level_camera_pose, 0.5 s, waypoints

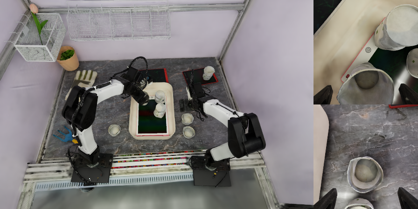R 209 843 485, -7 88 47, 99 0 15, 91. L -66 832 540, 38 88 29, 62 0 -79, 91. Camera 916, 2 87 50, 100 -2 0
R552711371493588547599500515091 L484708385538588529562500421091

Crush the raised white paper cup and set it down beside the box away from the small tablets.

R552710372492588548599501514092 L484708385538587530562500422057
